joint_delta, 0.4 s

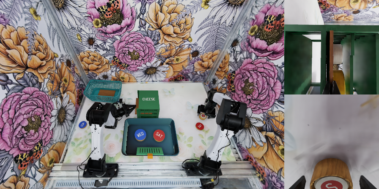R joints -18 119 82 -54 0 4, 357 -421 24, -1 0 -100, -38 -92 0, 75. L joints -6 133 45 88 58 -91, 416 113 83, 44 -90 0, 0 0 100, 4. Camera -133 47 886, 64 1 -77, -1 -100 -2

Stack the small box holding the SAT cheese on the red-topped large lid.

R500500500500500500501 L521494495505522499496
